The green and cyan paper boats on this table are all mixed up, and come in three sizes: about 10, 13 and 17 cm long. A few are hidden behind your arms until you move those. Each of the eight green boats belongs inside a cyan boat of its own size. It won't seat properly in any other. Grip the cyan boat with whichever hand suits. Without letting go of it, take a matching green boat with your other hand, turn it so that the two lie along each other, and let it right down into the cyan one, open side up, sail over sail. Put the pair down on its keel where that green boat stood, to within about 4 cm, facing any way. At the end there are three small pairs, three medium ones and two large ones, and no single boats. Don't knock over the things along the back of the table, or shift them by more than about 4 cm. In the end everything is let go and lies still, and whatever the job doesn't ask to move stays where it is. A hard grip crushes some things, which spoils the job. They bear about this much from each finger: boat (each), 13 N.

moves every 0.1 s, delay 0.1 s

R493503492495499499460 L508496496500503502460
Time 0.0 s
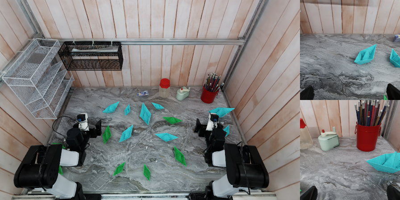C550 R575699378506520598600504493094 L414701376505523597600494496094

R487507484489498497460 L516493492499505503460
R478508475485495496460 L525491487499508504460
R473513469482494496467 L532493484498510504480
R471524462477493495477 L535501480496512504489
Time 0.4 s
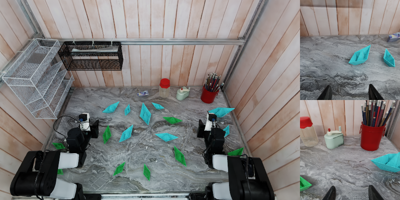C550 R570695374502524597600502498037 L419698374510522597600496491041

R470533456473493494493 L537508478494513504500
R470534452472492494500 L538510477493514503500
R470533450472491494500 L540510477493514503500
R472528449473490494500 L539510476493514503500
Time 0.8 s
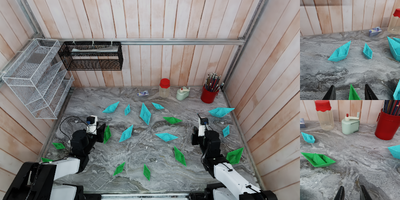C550 R557698363492539592599498510023 L431698368523526594597498477036

R473521450475489494500 L539511475493515503500
R474514451477489495500 L536513476493514504500
R475512451478489496500 L535514477493513504500
R478513452479490497500 L531519479492513505500
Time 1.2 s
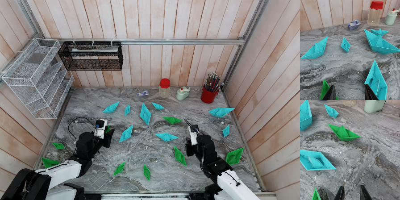C550 R546701348480557580596497527023 L445699361537531587592497462035

R481512454481491497500 L526524481492511507500
R484513462484492497500 L519524487494509507500
R486512469487493497500 L516523492495507507500
R494510482492497498500 L508519495497504505500
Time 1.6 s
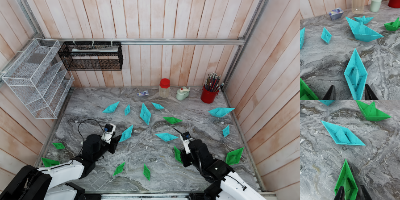C550 R537705335470570565591500542023 L453706356545541579587498451035

R498507492496500498500 L504512497499502503500
R502502499 L502504500
R502501500 L502499500
R502500500 L503497501503501500500
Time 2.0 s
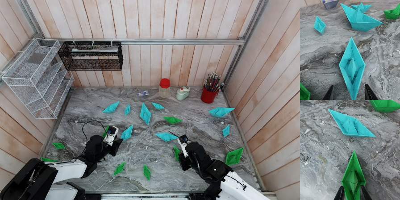C550 R536707332469573561590501544023 L454711355545546576586499449035

R502499500 L503496501503502500500
L503497500
L502497500
L502498500
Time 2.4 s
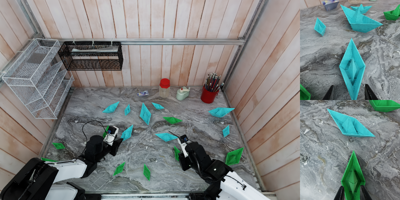C550 R536707332470573561590500544023 L454711355546545577586500449035

hold
hold
hold
hold
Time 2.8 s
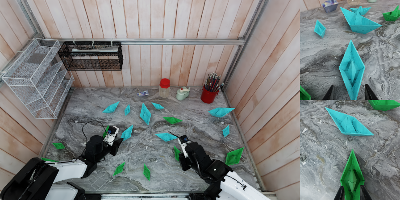C550 R536707332471574561590500543023 L455710355546544577586501449035

R499498501
R499498501
R499501503501500501500 L501501501500499499500
R499505505502501502500 L503501502501498499500
R499512507502502502500 L504506502502498499500
R499521507502501502500 L504508503502498498500
